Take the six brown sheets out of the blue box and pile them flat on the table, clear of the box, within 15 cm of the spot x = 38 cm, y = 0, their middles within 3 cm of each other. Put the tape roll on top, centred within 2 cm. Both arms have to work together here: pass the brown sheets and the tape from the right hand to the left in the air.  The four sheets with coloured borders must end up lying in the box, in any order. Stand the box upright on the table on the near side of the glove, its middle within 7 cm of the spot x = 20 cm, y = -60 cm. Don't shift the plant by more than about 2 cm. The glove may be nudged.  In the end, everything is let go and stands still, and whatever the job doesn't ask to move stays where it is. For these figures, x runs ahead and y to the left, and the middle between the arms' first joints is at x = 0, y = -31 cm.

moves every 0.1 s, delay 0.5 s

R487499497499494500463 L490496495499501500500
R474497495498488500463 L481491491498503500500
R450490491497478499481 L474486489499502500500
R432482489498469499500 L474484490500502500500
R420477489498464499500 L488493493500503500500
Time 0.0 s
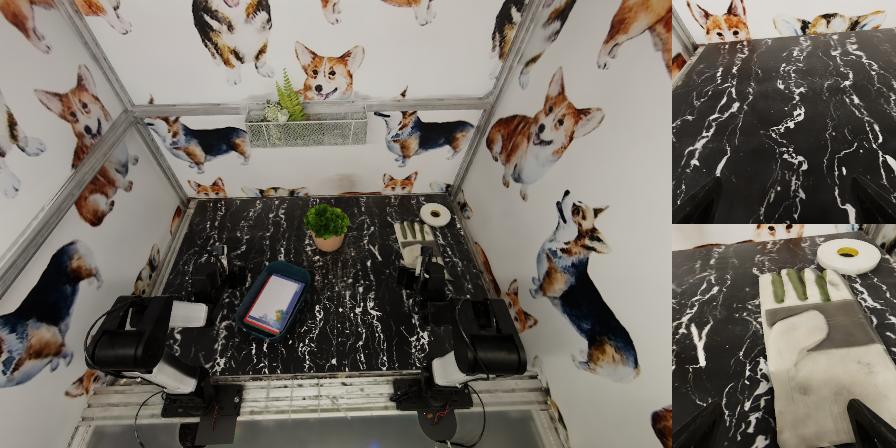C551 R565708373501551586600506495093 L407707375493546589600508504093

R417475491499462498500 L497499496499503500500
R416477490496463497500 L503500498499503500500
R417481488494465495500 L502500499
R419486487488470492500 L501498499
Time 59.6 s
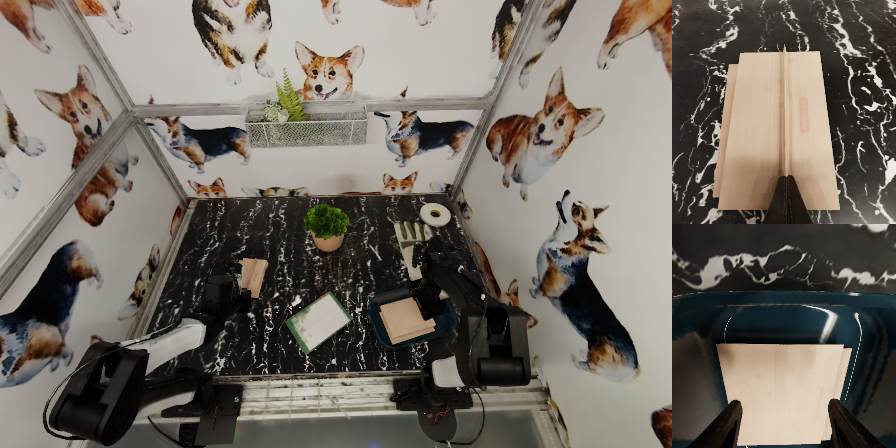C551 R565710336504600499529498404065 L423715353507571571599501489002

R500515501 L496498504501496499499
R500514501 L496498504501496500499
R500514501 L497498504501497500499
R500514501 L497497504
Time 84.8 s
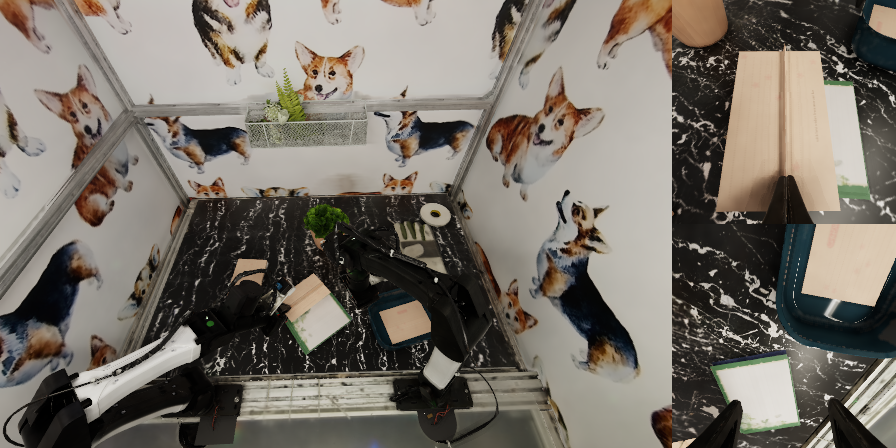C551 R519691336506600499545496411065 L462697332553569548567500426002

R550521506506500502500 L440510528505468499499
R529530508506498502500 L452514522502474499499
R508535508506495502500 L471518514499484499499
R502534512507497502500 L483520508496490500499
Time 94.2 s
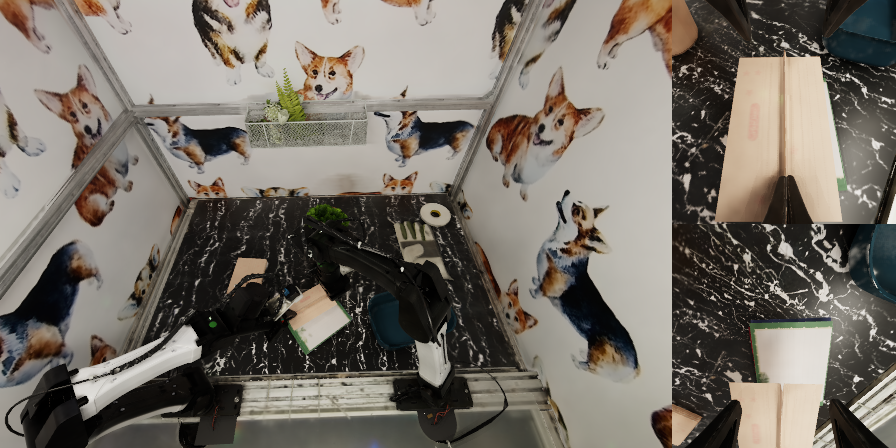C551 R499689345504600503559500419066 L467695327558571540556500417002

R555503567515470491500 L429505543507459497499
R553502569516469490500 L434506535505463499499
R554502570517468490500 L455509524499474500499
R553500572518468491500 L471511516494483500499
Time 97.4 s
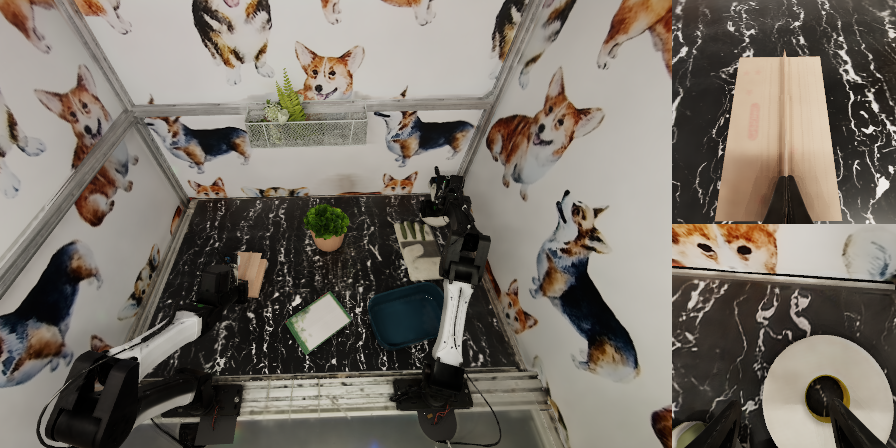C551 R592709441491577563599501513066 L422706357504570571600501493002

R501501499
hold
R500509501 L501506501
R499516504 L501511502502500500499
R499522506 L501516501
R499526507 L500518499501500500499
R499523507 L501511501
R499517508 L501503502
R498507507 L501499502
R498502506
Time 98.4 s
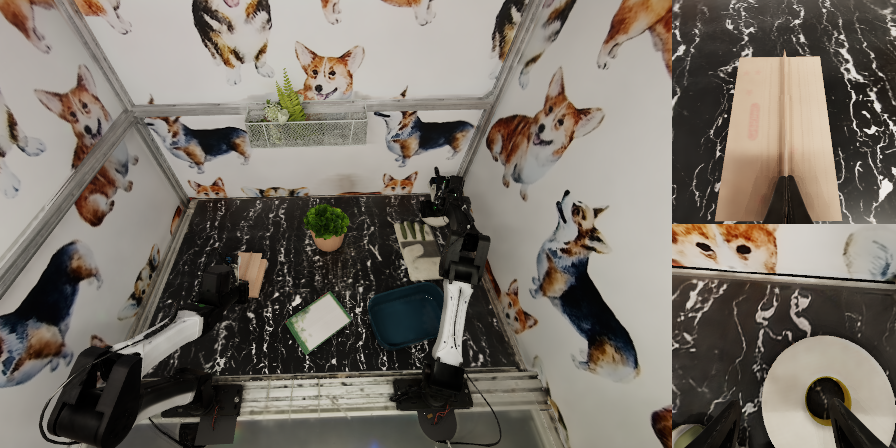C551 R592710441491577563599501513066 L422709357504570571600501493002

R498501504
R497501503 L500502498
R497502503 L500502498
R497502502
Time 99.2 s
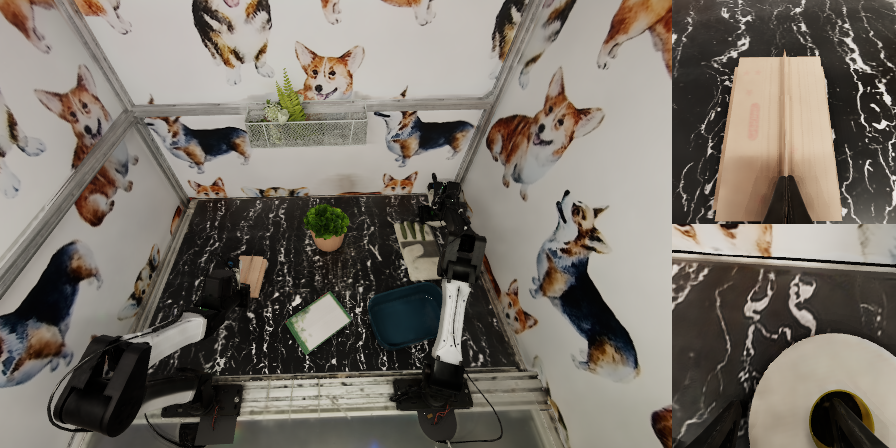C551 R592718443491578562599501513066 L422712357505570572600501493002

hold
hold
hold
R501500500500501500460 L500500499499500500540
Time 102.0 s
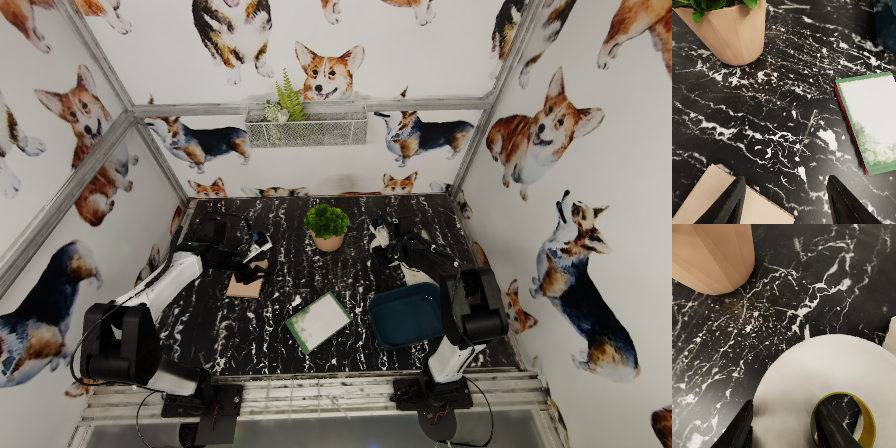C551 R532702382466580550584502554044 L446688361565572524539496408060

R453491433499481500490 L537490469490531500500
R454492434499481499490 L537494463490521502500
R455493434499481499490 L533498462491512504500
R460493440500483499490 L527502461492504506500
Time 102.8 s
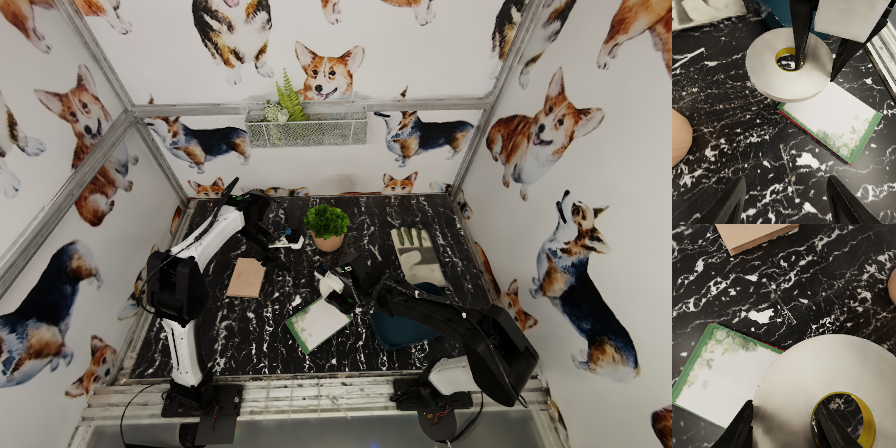C551 R494695342445577532551501586044 L466683361564574479474495404060

R498495497 L511497481497499503500
R501495499 L505497487496498502500
R502494499 L502496490496498501500
R502494500 L500496491496499500500
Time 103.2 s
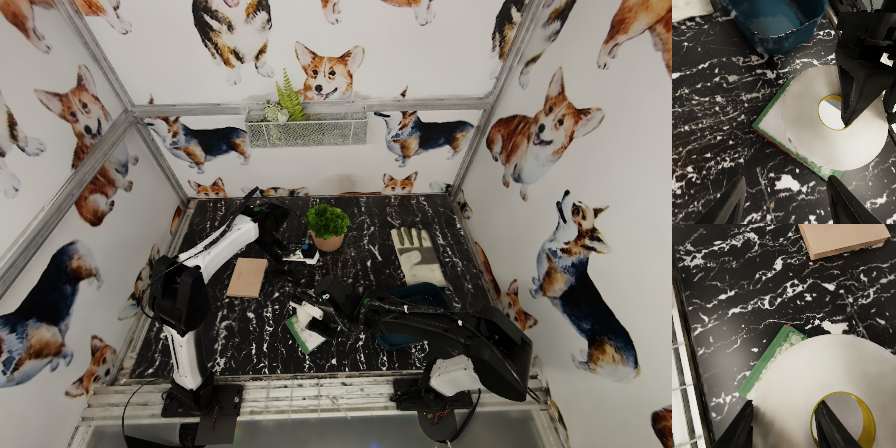C551 R480694322440578518530501595044 L476685349556578473467491406060

R501494499 L500495490496499500500
R501494499 L500495490496500500500
R500494500 L500494490496500500500
R500494500 L500495490496500499500
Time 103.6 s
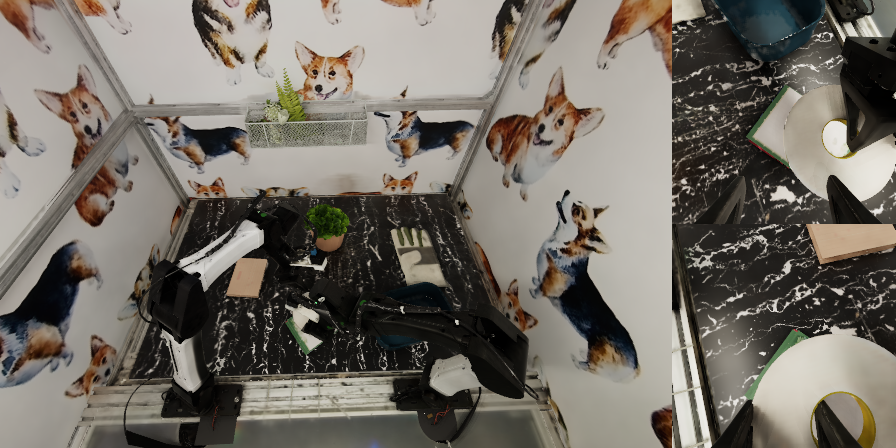C551 R478694321440578517529502596044 L479685346554580474468491406060

R500494500 L500496492496500499500
R500496500 L500497494497500499500
L501498496497500499500
L501499497
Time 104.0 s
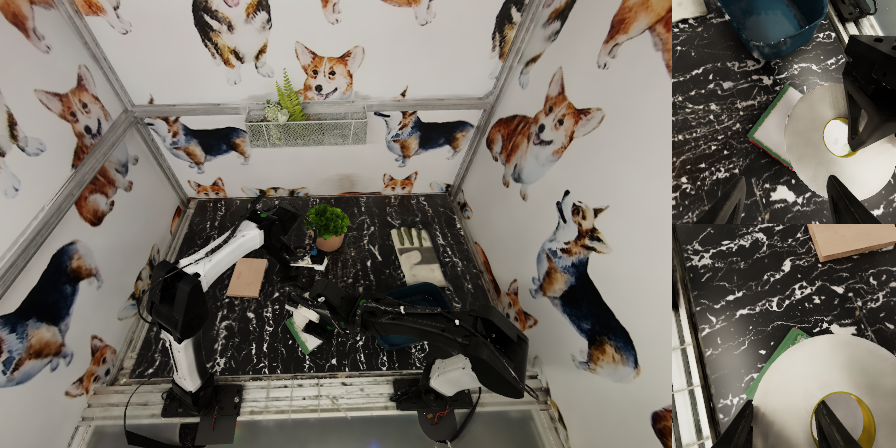C551 R478694320440578517529502596044 L479685346554580474469491406060

L502499499
hold
hold
hold
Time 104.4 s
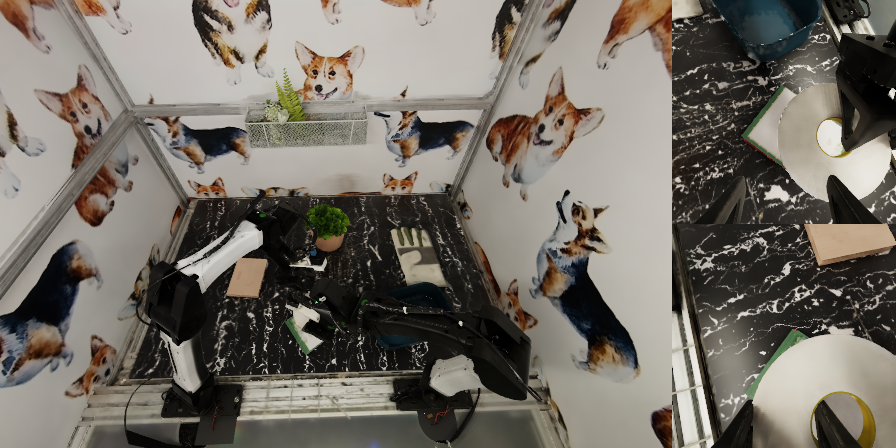C551 R478693320439578518529501596044 L479684344554580473469489406060

hold
L506506498
L513511495501499500500
L518517490
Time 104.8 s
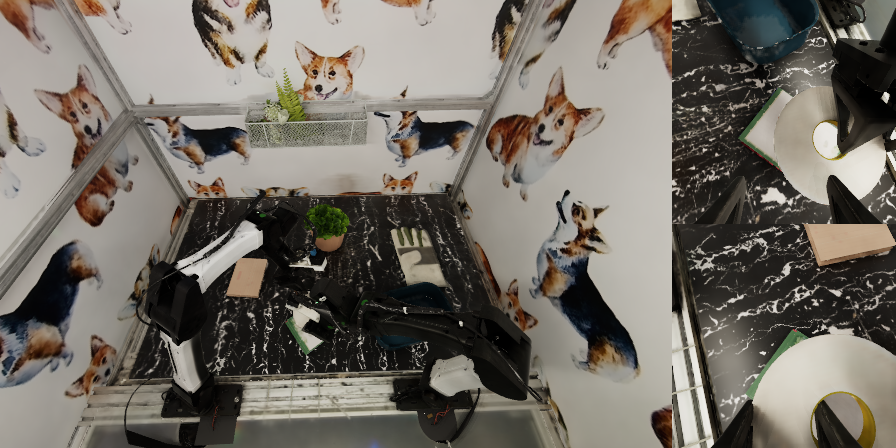C551 R478692320439578518529501596044 L479684344554579471469488406060

L521519489
L518518495504499498500
L515518501505498498500
L510517505504498498500
L508516504504499499500
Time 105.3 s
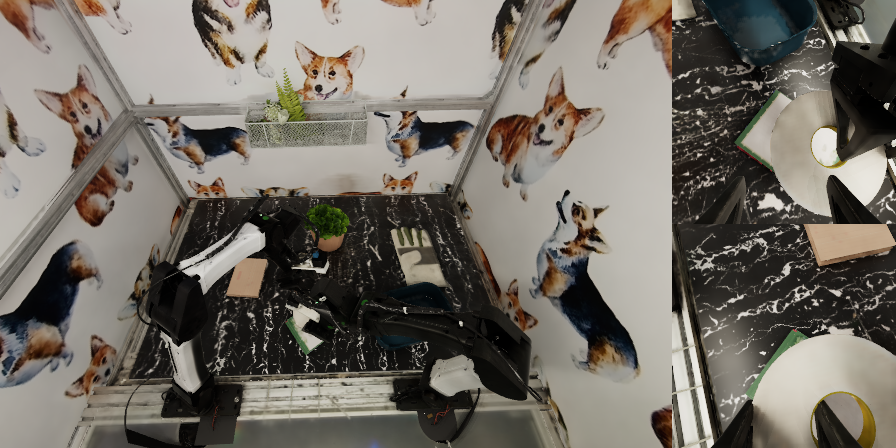C551 R478692320439578518529501596044 L481686341554579470468486406060

L506510504503500499500
L504507504
L502505503
L502505502
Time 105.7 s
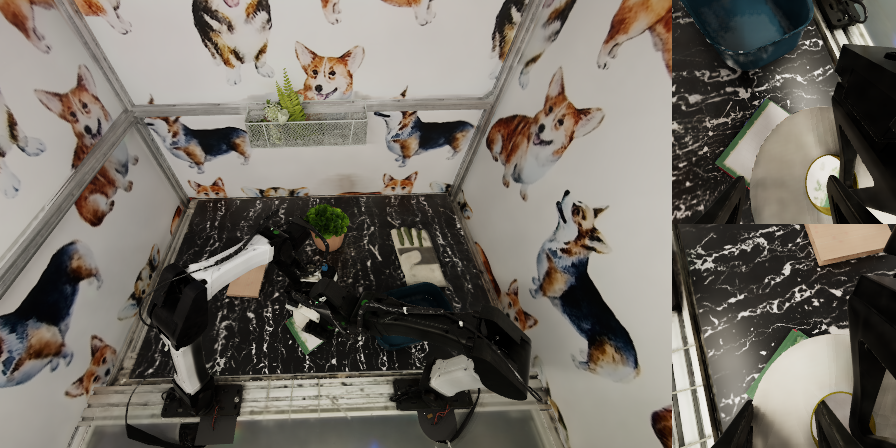C551 R478693320439578517529501596044 L486693337553579469468485406060

L501505502
L501505502
L500505501
L500505501
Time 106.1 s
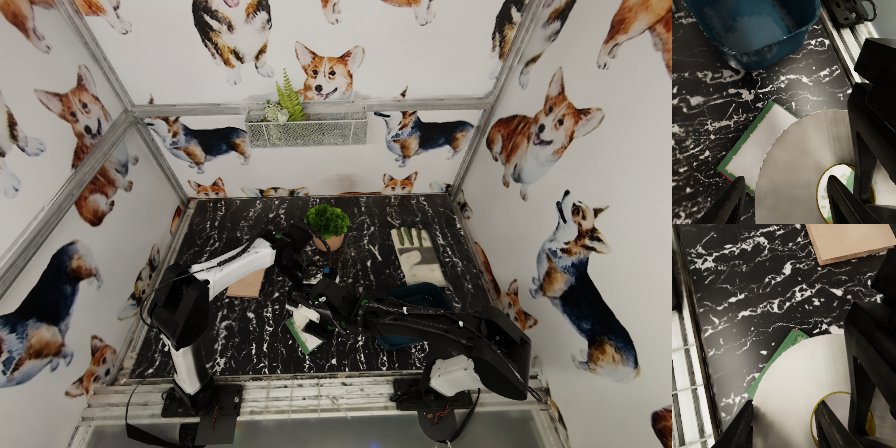C551 R478693320440578517529501596044 L487695337555578470468487406060

L500504501
L500503501
L499503501
L499503501
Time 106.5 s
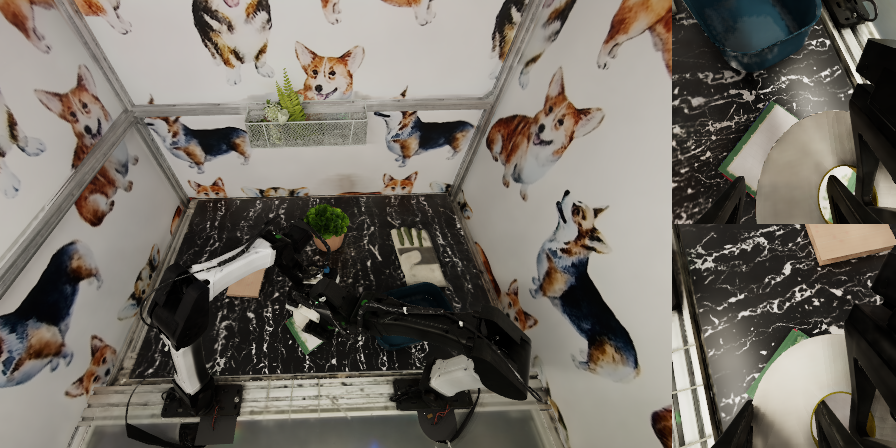C551 R478693320440578517529501596044 L488695337555578471468487406060

L499503501
L499503501
L499502501
L499502501
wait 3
L499501501501499501460
L499501501501499501460
R498498499 L499501503502499500460
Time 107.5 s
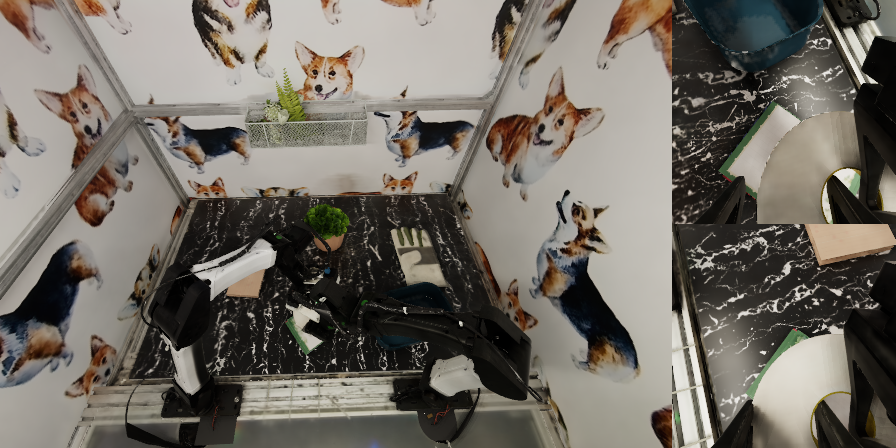C551 R478693320440578517529501596044 L488696338555578471468488406060

R498498499 L499501503502500500460
R498498499 L499501503502500500460
R498498499 L499501503
R498498500 L500501502
R498498500
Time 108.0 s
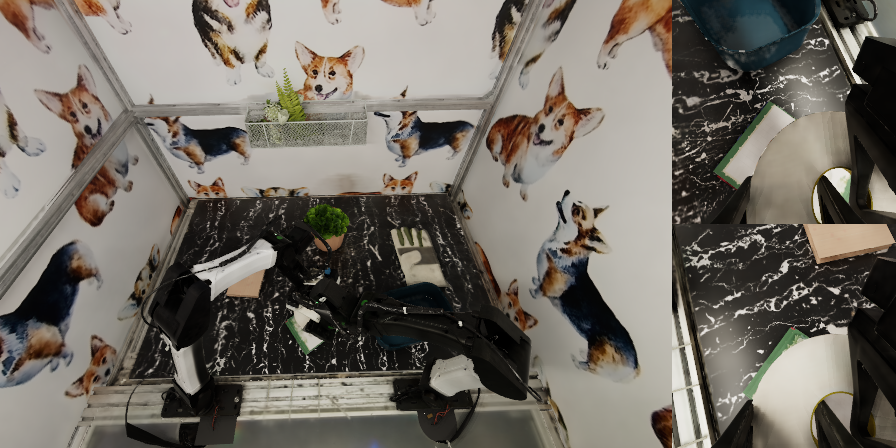C551 R479693321440578518529500596044 L488696337554578470469486406046

R498497500
R498497500 L500500502
R498497500 L500499502
R498497500
R498497500
R498497500
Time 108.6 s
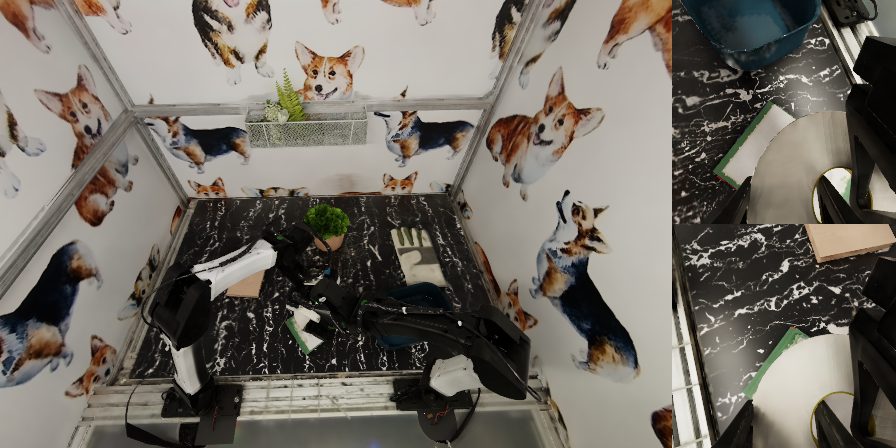C551 R479693321441578518529500596044 L488696337554578470469486406045

R498497500
R499497500
R499497500
R498497500
R499497500
R499497500
R499497500
R499497500
R499497500
R499497500
R499497500
R499498500
R499498500
R499498500
R499498500
R499498500
R499498500500500501514
R499498500500500501514
R499498499500500501513
R506508499501499496500 L500497493495499499490
R517514496500499491500 L500496488492499499490
R523510494500499490500 L500496488491499499490
R529502491500500492500 L500496488492500499490
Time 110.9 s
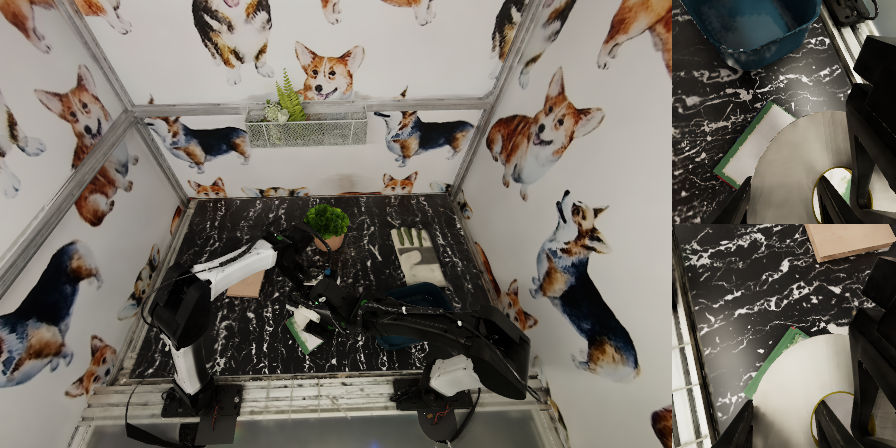C551 R478692321439577518530501595050 L488696338554580472468488406045

R533494488501500495500 L500496489493500499490
R545497481502503498500 L490497498495500499490
R556506474502506499500 L479497507497500499490
R555519479499522494500 L461498525499494499490
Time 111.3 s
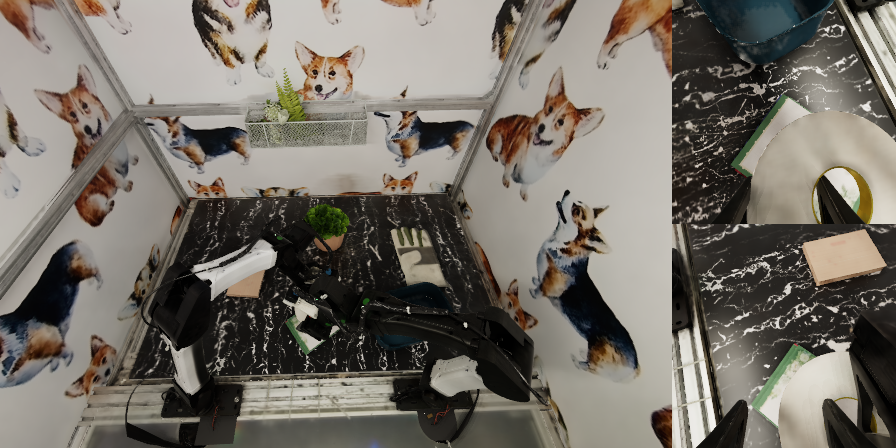C551 R476688321435574518530503595056 L488697340553581476468493406045

R546523488496538489500 L447498539500488498490
R527529502490549483500 L439498550500481498490
R520534516487557478500 L437498552501477497490
R514529526486561478500 L436499550501475497490
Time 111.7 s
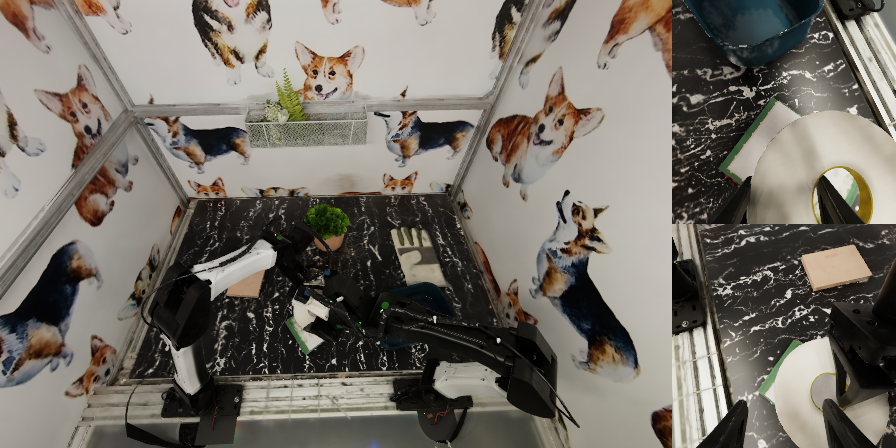C551 R481680318431570520530502595056 L488697338553580472467489406045

R513524526486562480500 L435499549501474497490
R516521523485561482500 L432499546502473497490
R517520520483559483500 L429500543502471497490
R519522520481559485500 L426500540502470497490
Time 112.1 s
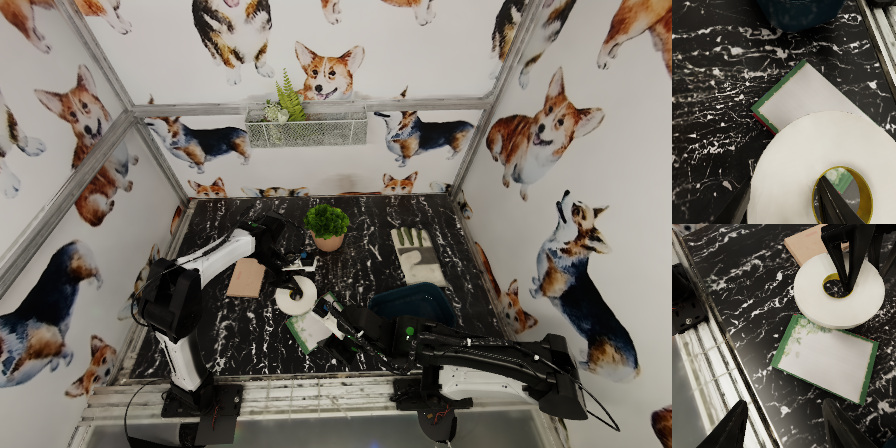C551 R492681309439573532554508584056 L469696352559579481485488402045

R522523519480558486500 L425501537502470497490
R522523516478557489500 L436511530503475497490
R519522513477556492500 L448522525503480498490
R517522512477555496500 L471530516501489498490
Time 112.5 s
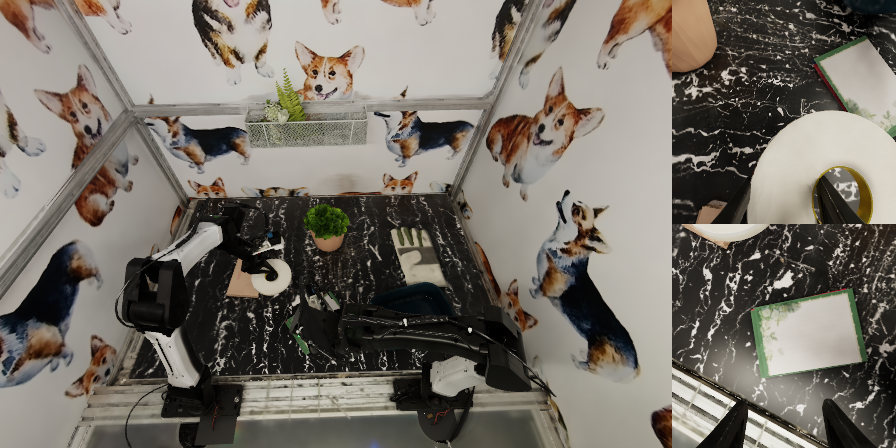C551 R486686315473588540591511539056 L446696367563578501516489402045

R515523512477554498500 L487532510500495498490
R516533509481546499500 L497524507
R515543507483539499500 L500515505
R518546500488524495500 L500507506
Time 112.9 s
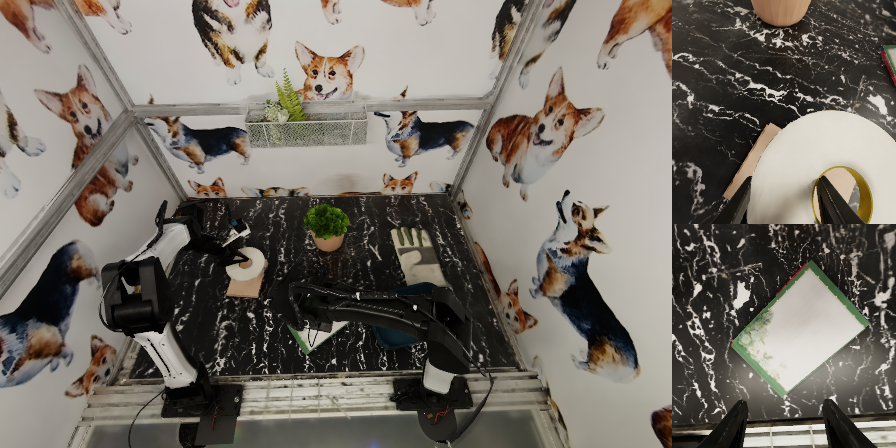C551 R483690324494596528597512480056 L421696377560576523546491412045

R519545495492512491500 L500506505
R519534493495504489500 L500507503
R518524494496501489500 L500507503
R519519495497500489500 L500507502
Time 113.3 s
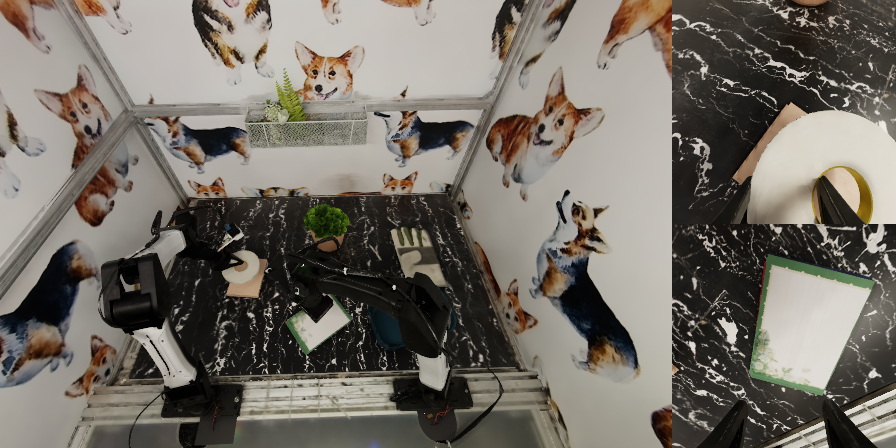C551 R482694331495599511573511432056 L416703378559576527551490415045

R520518494496499489500 L500505501
R521518493496499488500 L500502500
R522518493496499488500
R520516493497498489500
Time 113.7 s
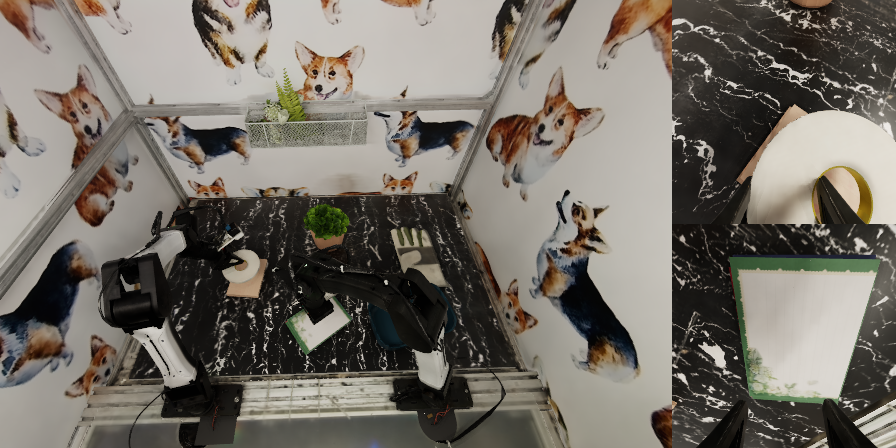C551 R483702332494600505561508421056 L416703379559576528551491415045

R517510495498499491500
R511503498500499494500
R506500500500499497500
R503500501
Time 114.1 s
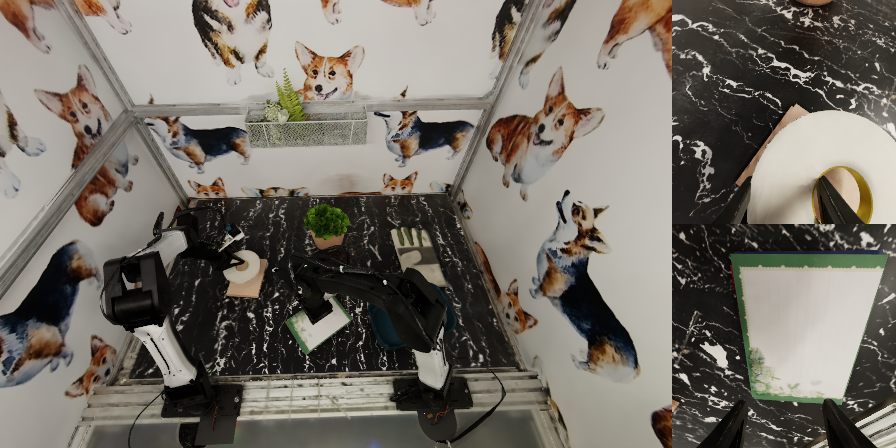C551 R482704332494600505560508421056 L416705380560575527551490415045

hold
hold
hold
hold
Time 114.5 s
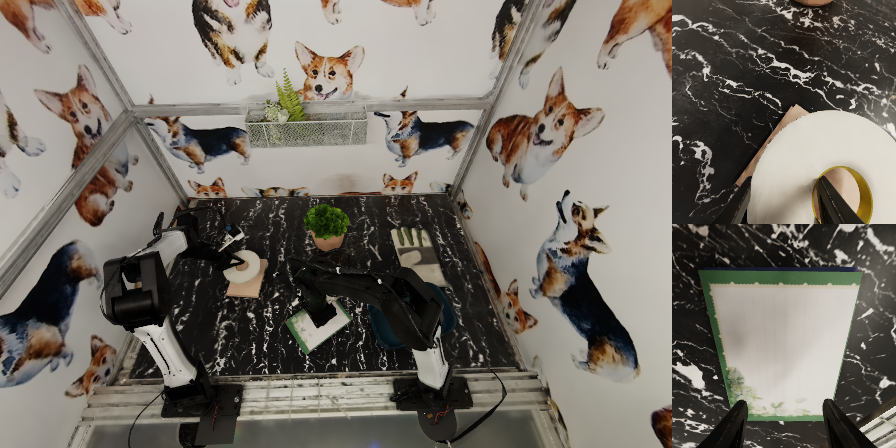C551 R486707330501600502561501420056 L416705380560575527551490415045

R498509502501500501518 L500506500
R497519503501500502518 L501511500
R497527504501500502509 L502517499
R496530504 L502519499
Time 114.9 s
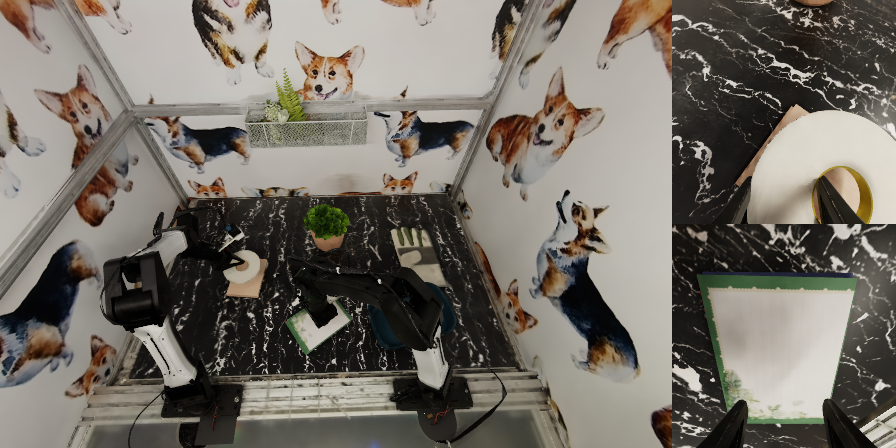C551 R487707330502600502561500421056 L416705380560575527551490415045

R494527505502500503500 L502518499
R493525505502500504500 L502516501
R493522505502500503500 L501510502
R495522503 L500506503
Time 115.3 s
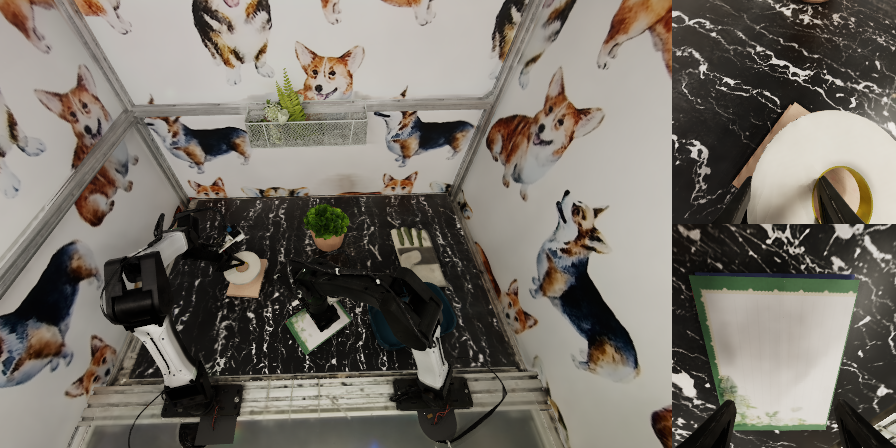C551 R488710330503600502562499421074 L416707379560575527551489415045

R498521501 L500502504
R500521500 L500500503
R500520500 L501501502
R500520499
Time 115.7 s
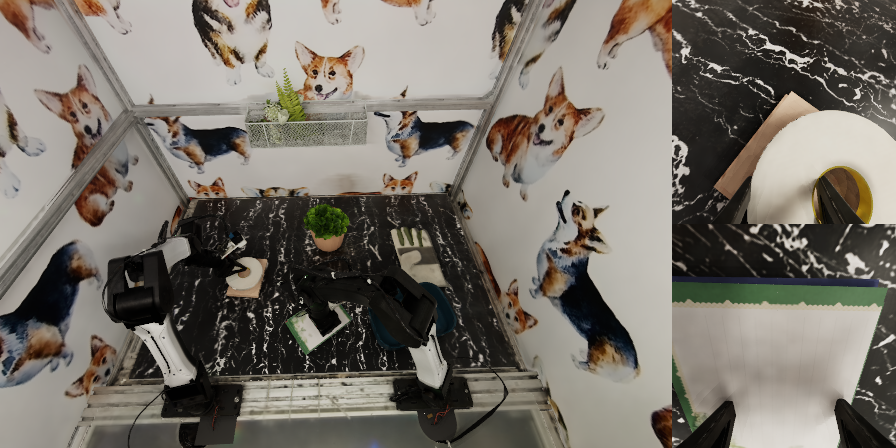C551 R488718330504600502562499421074 L417713377560575526552488415045

R500519499
R500519500
R500519500
R500519499
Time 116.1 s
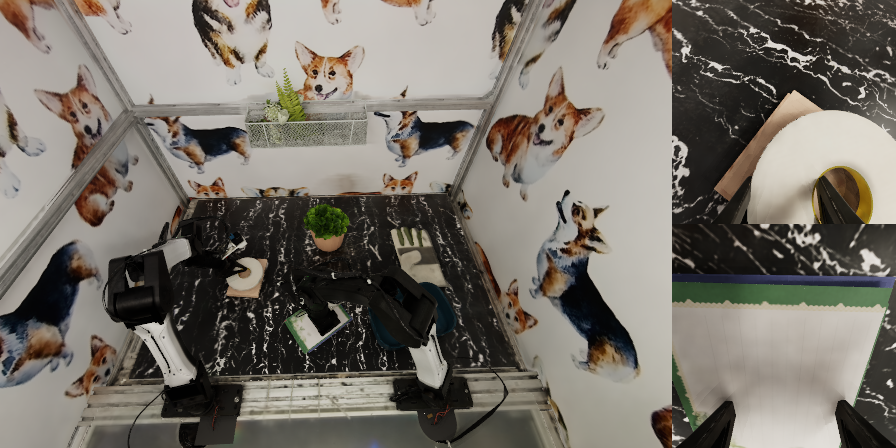C551 R487718331503600503562501421074 L417713378560575527552490415045

R500519500
R500519499
R500519499
R500517500500501500460 L500500500499500500520
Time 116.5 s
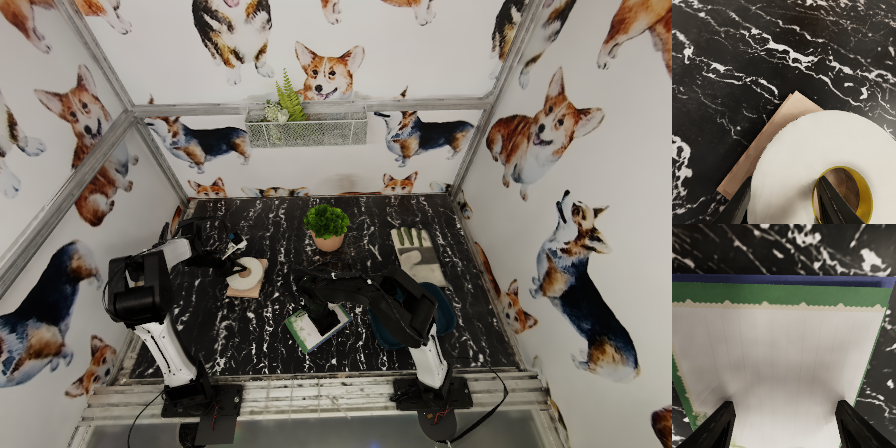C551 R487718331502600503562501421074 L417713378560575528552490415045

R500515500501501501460 L500500500499500500520
R501516499501501501460 L500499499499500500518
R502516498500501500465 L500499499
R503516497500501499475 L500489497498500500500
R505516495498501498500 L500479496
R509505492497500496500 L495462493499501500500
R511493491496500494500 L489448491
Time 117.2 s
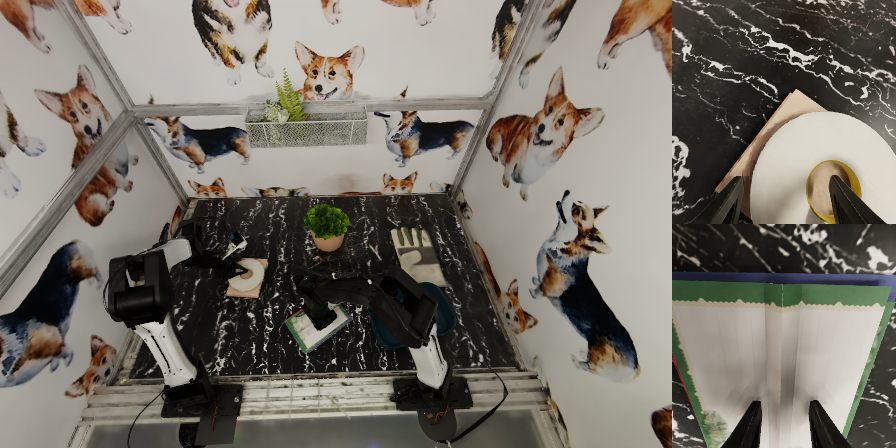C551 R487718331501600504562502421030 L417714378560575528552490415063

R514467492495501495500 L480436487502501501500
R517442492495501495498 L471432482503501501500
R533434497497505499498 L473445482
R551433499500508502498 L480459482502502500500
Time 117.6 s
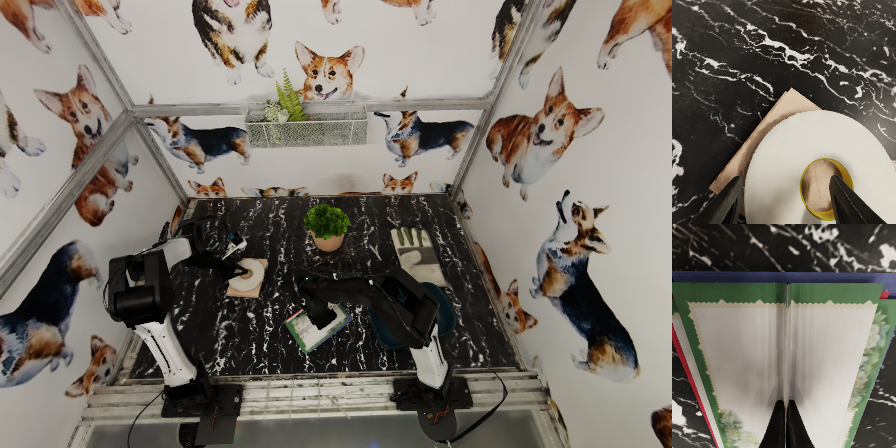C551 R486718332499600506561505421002 L417713377561576525552486416063

R574450496499511502498 L493475485
R584468493498512501498 L499483490
R586484492497511500498 L500485495503502500500
R582489492498510501498 L499484498504501501500
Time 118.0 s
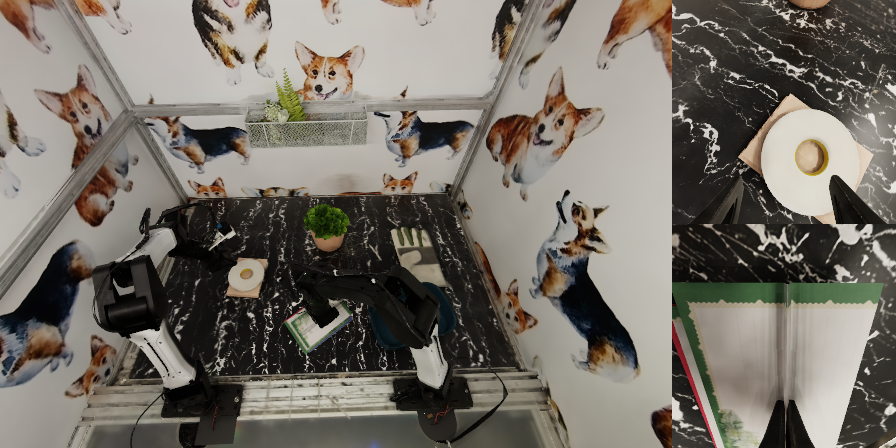C551 R489714331505600502561499421002 L412699376560576526553488416063

R579491495500509503498 L499485500505501501500
R577493496501508503499 L498485500505501501500
R569504499502508503498 L498486500505500501500
R561514500502507503498 L499490500503500500500
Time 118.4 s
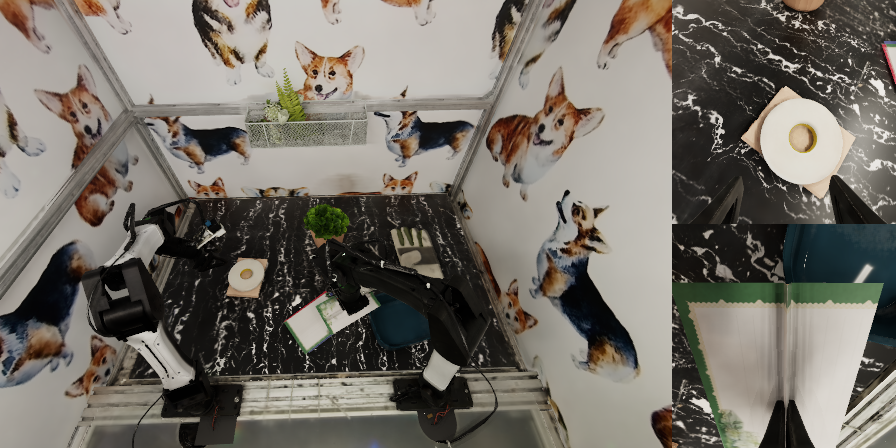C551 R509696333504600503551501414002 L407692372560576525552486416063

R535529502503503504498 L499496500
R513538507506499504498
R497540510507496504498 L500502500
R493538513508497504498 L500503500
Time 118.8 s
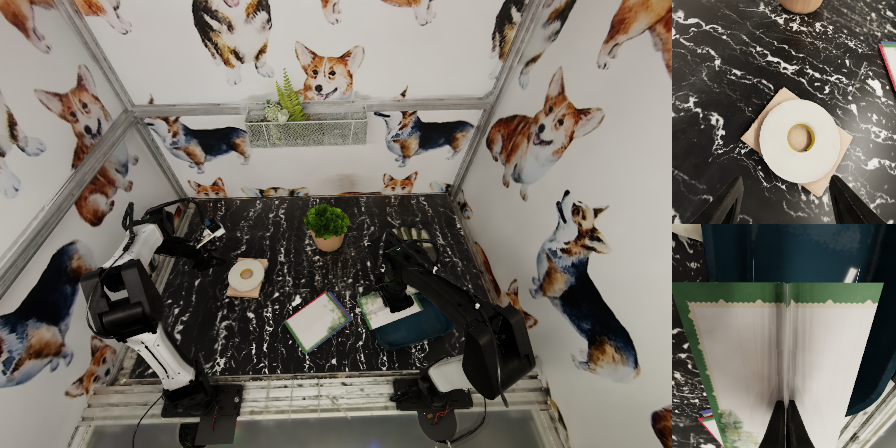C551 R539694332505600502535500406002 L407691372560576525552487415063

R493531514507499504498 L500503500
R493525511506499504498 L500503500
R493513512506499504498 L500503500
R492505511506499504498 L500503500
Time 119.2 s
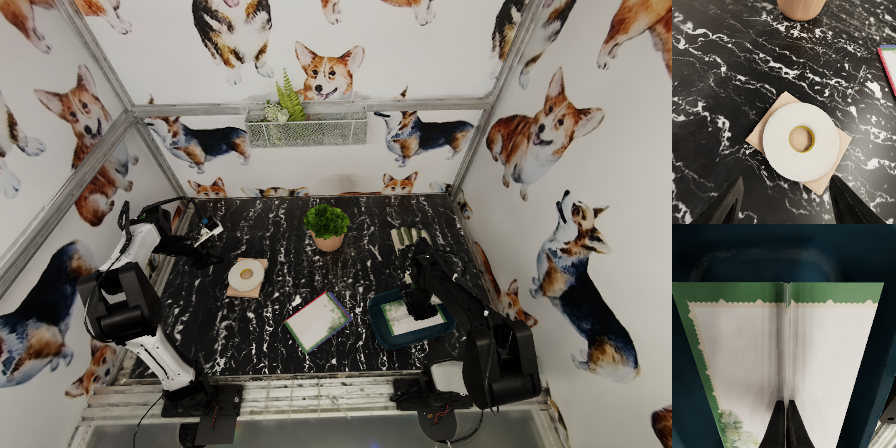C551 R557705329506600497525495403002 L407688372560575528551490415063

R493500510505499504498 L500503500
R493500507504500503498 L500503500
R494500506503500503498 L500503500
R494500505503500503498 L500502500
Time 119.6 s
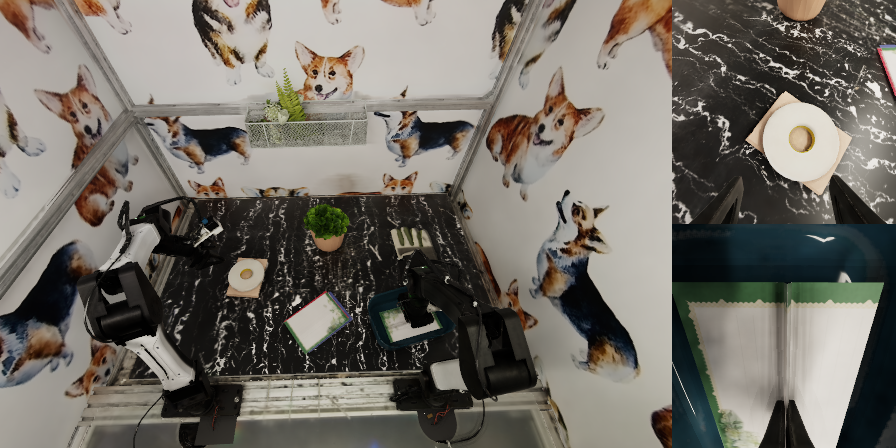C551 R557715329506600497526496404002 L407688372560575528551490415063

R495500504502500503498 L500502500
R496500502 L500502500
R498499501 L500502500
L500502500
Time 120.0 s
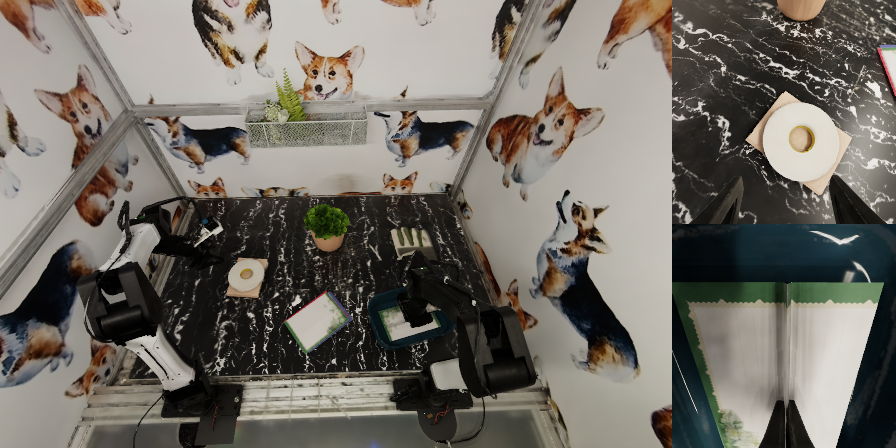C551 R557716330505600499527498404002 L407688372560575528551490415063

hold
hold
hold
hold
